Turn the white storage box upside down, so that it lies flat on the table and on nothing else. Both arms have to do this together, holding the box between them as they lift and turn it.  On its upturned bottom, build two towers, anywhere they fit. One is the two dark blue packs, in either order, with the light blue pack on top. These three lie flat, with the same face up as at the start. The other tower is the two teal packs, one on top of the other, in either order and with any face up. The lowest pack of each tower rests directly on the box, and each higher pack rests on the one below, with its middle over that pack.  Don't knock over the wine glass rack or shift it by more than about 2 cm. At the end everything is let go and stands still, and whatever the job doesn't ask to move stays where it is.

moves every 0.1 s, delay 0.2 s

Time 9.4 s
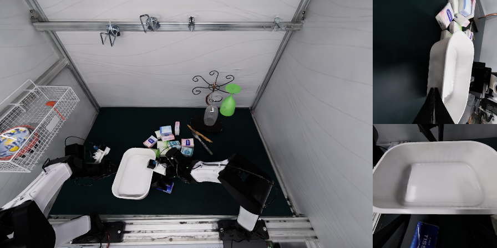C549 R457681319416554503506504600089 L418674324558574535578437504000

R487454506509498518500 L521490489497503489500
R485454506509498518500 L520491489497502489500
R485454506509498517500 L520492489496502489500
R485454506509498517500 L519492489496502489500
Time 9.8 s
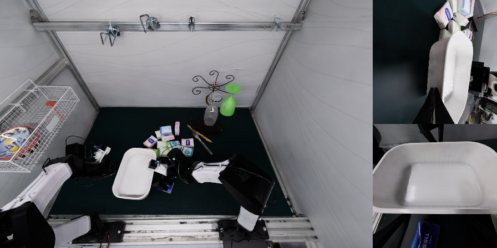C549 R458681319415553503506505600089 L419673324558574535578437504000

R485454505509498517500 L519493489496502489500
R485454505509498517500 L520493489496503489500
R485454506509498517500 L520493489496503489500
R485454506509498517500 L519493489496503489500
R486447504507497523500 L523489488494502487500
R487440503505496529500 L526486487492502485500
R493437502500497533500 L532480487491502482500
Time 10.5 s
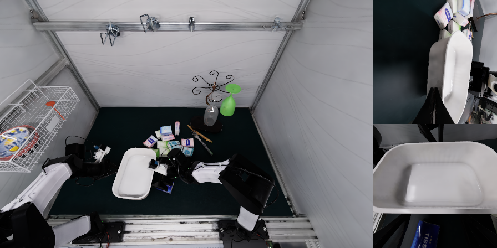C549 R458681319415552502506506600089 L419673324558574535578437504000

R497435503495497534500 L535476488490503481500
R501435504491499533500 L538474489489503480500
R504435505488500531500 L539474489488503479500
R507436506487501528500 L539476488487503479500
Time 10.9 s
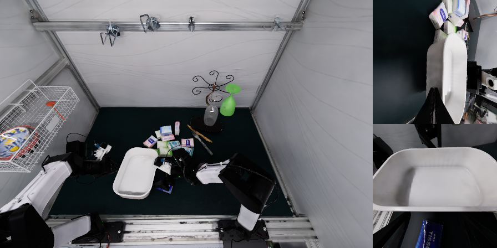C549 R460677318407538498506520598089 L422668325562571533575434505000

R509437507486502526500 L539478486486503480500
R512438508485504524500 L540477487486503481500
R514439509485505522500 L541477487486503482500
R517441510485507520500 L542477486486503482500
